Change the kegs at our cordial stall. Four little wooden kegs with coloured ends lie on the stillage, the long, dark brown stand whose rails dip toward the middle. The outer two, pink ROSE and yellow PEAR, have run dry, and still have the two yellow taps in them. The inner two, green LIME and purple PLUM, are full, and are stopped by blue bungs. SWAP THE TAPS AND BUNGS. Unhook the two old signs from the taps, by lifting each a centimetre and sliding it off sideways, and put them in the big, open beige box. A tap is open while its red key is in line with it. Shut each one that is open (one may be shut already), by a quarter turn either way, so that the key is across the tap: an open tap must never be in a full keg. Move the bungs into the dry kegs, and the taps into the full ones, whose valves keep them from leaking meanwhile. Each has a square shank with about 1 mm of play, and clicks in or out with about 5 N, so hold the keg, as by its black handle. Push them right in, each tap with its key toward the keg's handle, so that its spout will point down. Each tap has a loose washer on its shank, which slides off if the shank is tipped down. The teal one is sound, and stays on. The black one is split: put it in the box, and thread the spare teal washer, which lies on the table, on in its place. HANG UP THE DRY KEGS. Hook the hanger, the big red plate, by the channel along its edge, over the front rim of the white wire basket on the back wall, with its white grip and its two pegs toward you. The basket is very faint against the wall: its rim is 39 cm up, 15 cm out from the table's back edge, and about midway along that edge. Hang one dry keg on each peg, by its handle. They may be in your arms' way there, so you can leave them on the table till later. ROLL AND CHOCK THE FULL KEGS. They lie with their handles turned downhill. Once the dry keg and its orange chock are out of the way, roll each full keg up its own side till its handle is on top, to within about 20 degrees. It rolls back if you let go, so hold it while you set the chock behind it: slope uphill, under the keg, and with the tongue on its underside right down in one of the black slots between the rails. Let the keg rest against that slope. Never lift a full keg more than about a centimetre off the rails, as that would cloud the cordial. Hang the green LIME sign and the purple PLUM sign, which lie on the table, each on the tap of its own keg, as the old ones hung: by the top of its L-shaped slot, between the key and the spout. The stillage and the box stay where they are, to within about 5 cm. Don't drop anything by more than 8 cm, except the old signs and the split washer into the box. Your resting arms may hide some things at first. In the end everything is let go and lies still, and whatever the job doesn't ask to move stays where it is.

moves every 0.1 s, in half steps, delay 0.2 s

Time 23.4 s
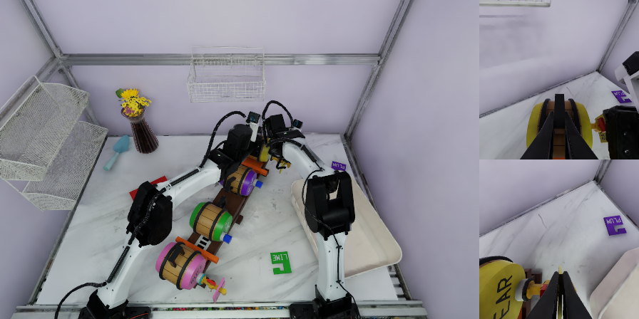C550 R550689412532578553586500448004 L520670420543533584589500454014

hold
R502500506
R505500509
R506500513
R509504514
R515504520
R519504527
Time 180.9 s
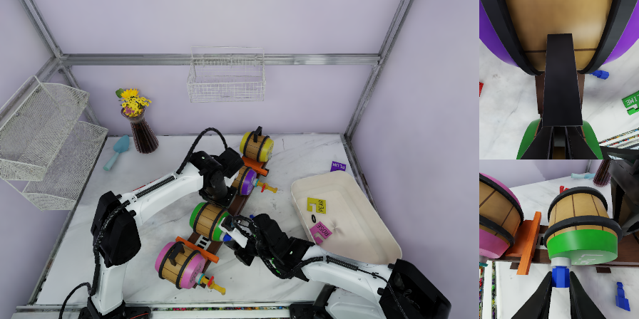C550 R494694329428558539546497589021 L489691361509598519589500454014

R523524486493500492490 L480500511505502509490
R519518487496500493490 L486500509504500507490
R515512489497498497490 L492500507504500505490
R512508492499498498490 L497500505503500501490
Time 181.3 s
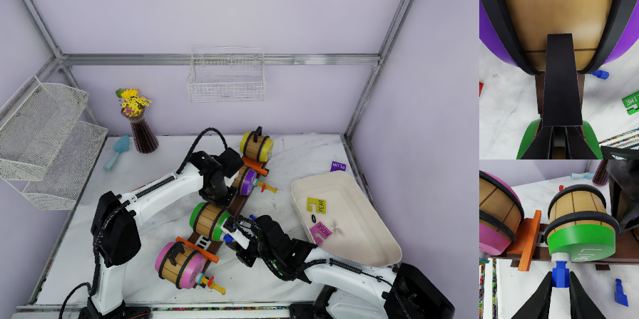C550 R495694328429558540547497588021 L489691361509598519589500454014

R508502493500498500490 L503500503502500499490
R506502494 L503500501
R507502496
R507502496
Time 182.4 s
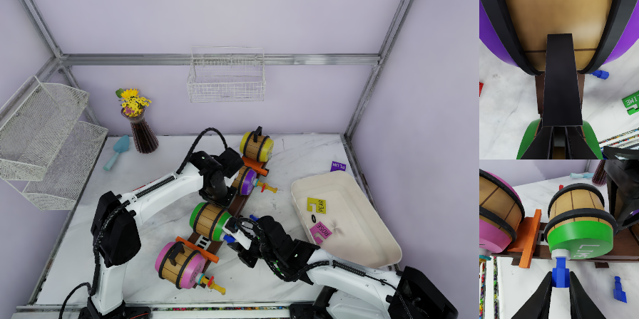C550 R496694328429558540547497588021 L489691361509598519589500454014

hold
R504502494 L489500506501500504490
R510502492 L480502509503500510490
R517502488 L482500508503500510490
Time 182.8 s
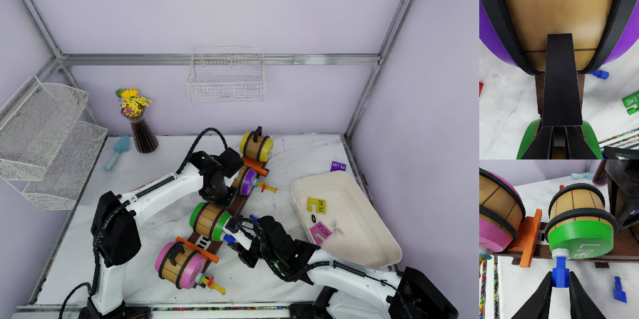C550 R496694328428558539546497589021 L489691361509598519589500454014

R521502487 L484502508502500508490
R523502486 L489500506502500506490
R523502486 L492500502
R521504487 L494500502501500504490
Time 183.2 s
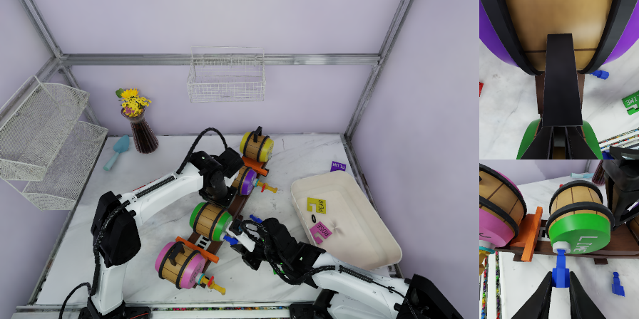C550 R499694326428557540546497589021 L489691361509598519589500454014

R519510487 L496500501
R519514487 L498500501501500502490
R520516489 L500500500
R520514489 L501500502500500500490
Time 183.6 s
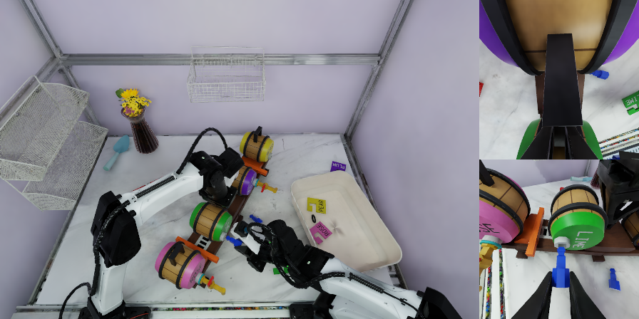C550 R502693324427556540546497589021 L489691361509598519589500454014

R514512491
R510512492
R505512496
R505512496
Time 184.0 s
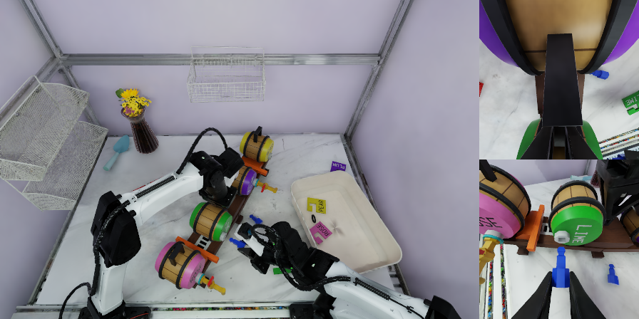C550 R504693324427556540546497589021 L489691361509598519589500454014

R504512499
R504510499
R504510499
R502508499
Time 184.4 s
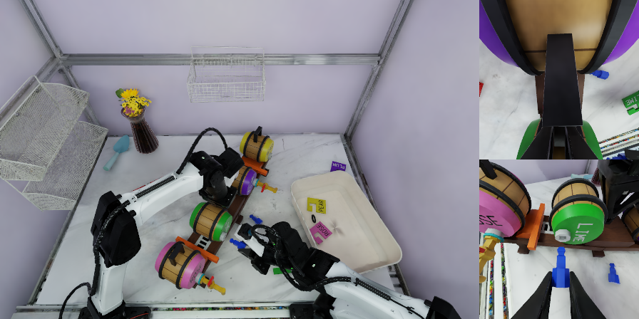C550 R504693323427557539546497589022 L489691361509598519589500454014

R502506499
hold
hold
hold
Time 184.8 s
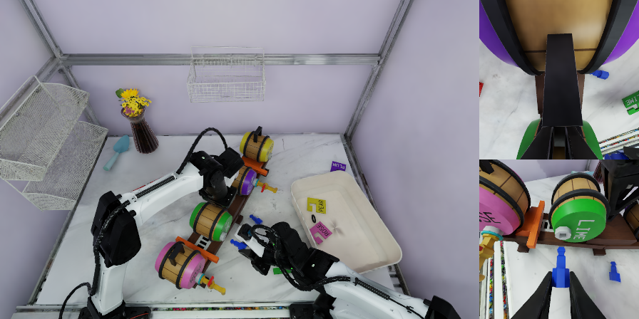C550 R505694323428558539546497589022 L489691361509598519589500454014

hold
L502506493497500499490
L504512486494502500490
L503510491496502499539
L501508496496500499539
L499506498497500499528
L499506496
R514496518 L496482489
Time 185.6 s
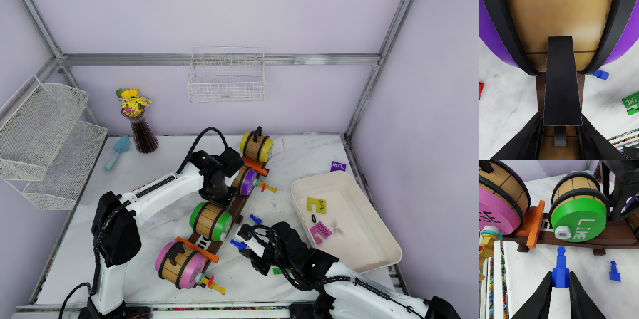C550 R505694323428558539546497589022 L489691361509598519589501454051

R531494536 L496456482
R537482555 L498436488499502498488
R528466558501492502490 L498436492502500499488
R514452554504486505490 L496450493500500500494
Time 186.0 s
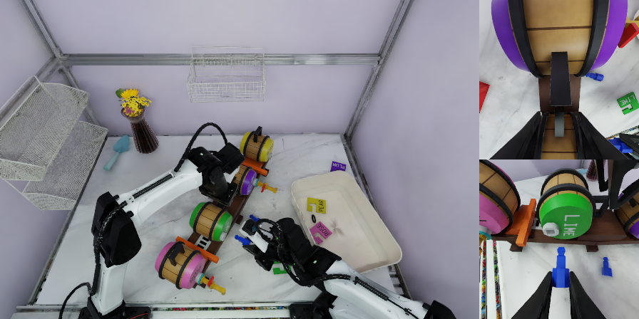C550 R511696329432560542551498586021 L491683363512597523589500454046

R515430565504484507490 L507448515508500498500
R522420575504482507490 L521444537516502492500
R524416574502484506490 L526462548520502491500
R519424559502482506490 L526482546518502492500
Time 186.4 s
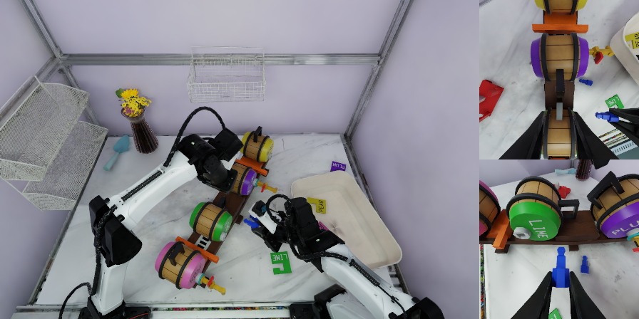C550 R516690341432559543552498585021 L492670367517593532589499455040

R513436540499482504490 L528496548518502492500
R504458520497484503490 L528502539513502494500
R508458525497486503490 L532504546518502490500
R512454532497488503490 L534506552521502487500
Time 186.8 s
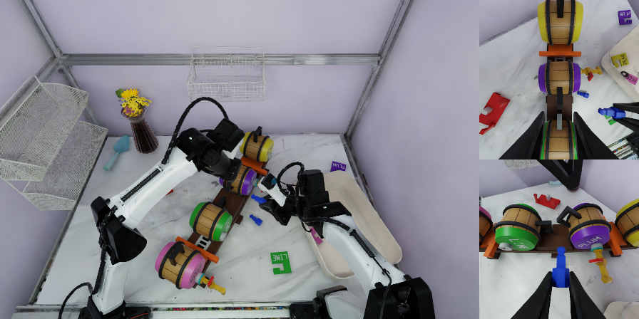C550 R522678355430557543550497586022 L496663374521587544589501455040

R520444548497490503490 L536508560525504486500
R520442554497490505490 L538510565529504484500
R519446553497490505490 L542506570532504481500
R520456548495490504490 L543504568533502479500
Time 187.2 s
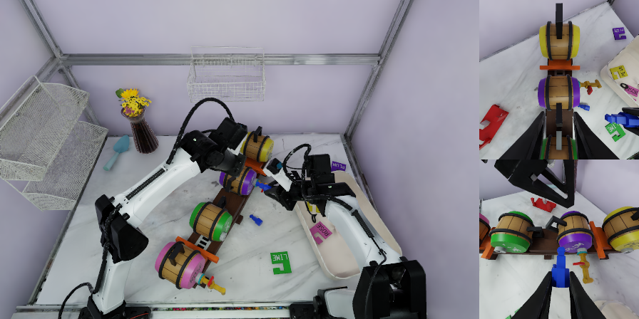C550 R525672363430558542549497587022 L500664381525582552589502455040

R523464549495490504490 L543500568535502478500
R524472555496490506490 L543498568535504478500
R525480557494490506490 L543496568537504477500
R523498558494492506490 L541498569537504477500
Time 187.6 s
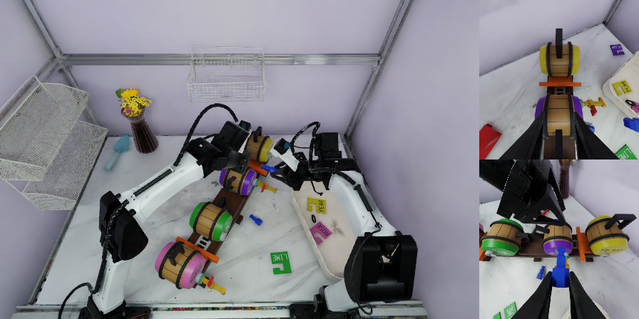C550 R531665376429558541549497587022 L506667391531571564589502455040

R523510558496490506490 L543506568535504478500
R523520558496492506490 L543512568533504479500
R513512540497492505490 L536516551524504484500
R509522535498492507490 L533516550523504486500
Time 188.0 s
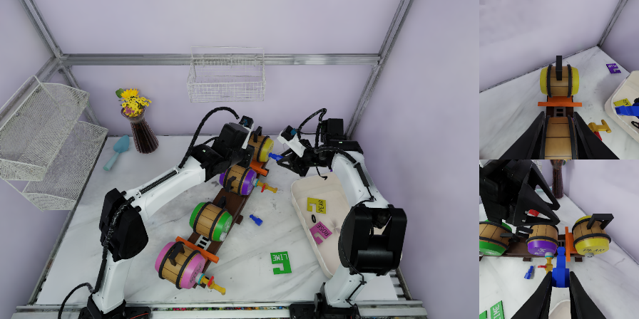C550 R537666386429558540548499588022 L510665399536557574589502455040

R509532535498492507490 L534510552525504486500
R514546548500492506490 L538506557529504484500
R511536539500494506490 L529508545523504486500
R507538535502494506490 L522500529517506488500
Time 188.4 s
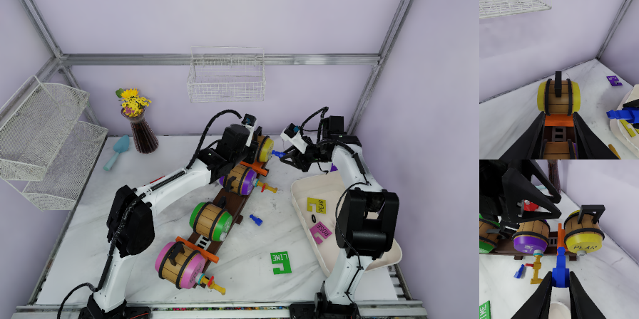C550 R540672393428559538547501588022 L514666407539546580589502455040

R506538536504494507490 L515488514511506490500
R508546544506494506490 L511488509508506493500
R507540535504496507490 L509496503504506494500
R506534530504496505490 L509500503504506494500
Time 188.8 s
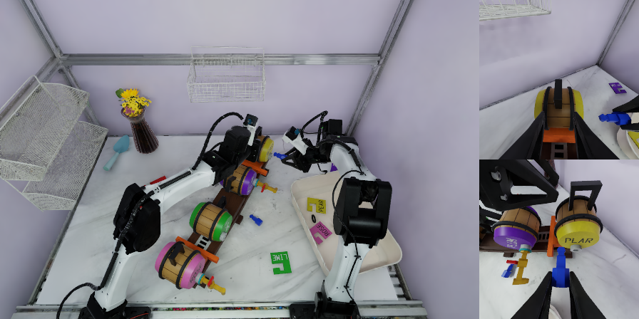C550 R543681399428559536547502588022 L516667411540539583590502455040

R500524525506494506490 L509504501503504497500
R499522523506494506490 L506510500
R497516518504496507490 L505518496
R497512516502496506490 L503522497494504502500
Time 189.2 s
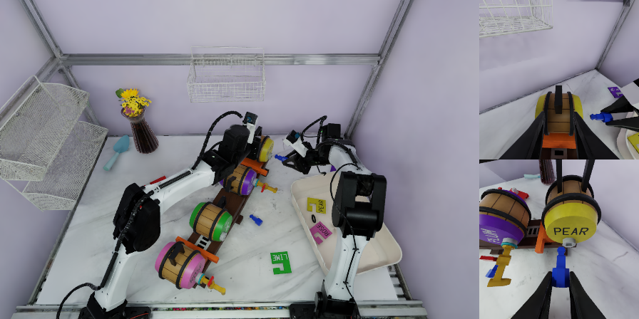C550 R545689403428559537547502588022 L517664412542535584589501455040

R496508514502496506490 L501522497
R496512512502496506490 L501514497
R497514509500496506490 L497512499
R497512509500496506490 L497508499
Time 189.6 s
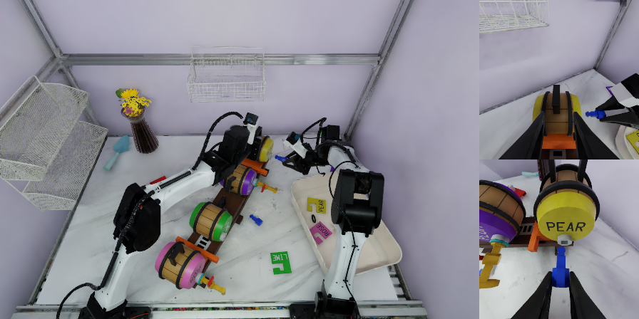C550 R546692405428559537546501589022 L517665412543535583589500454040

R497514509500496506490 L497508499
R497512509501496508490 L497506499
R496504508502496508490 L497504499
R494498506502496508490
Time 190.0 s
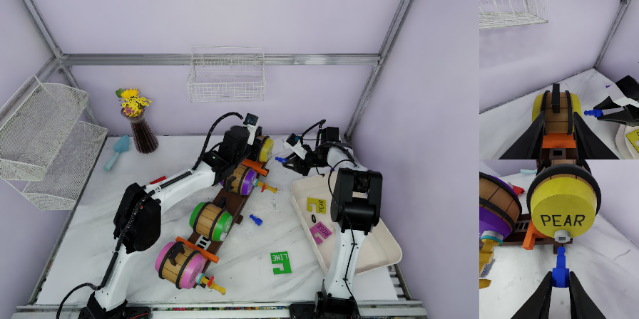C550 R546696406428559537546501589022 L517666412543536583588501453040

R493496504502496506490
R490496503500496506490
R492498501500496506490
R492496501500496506490
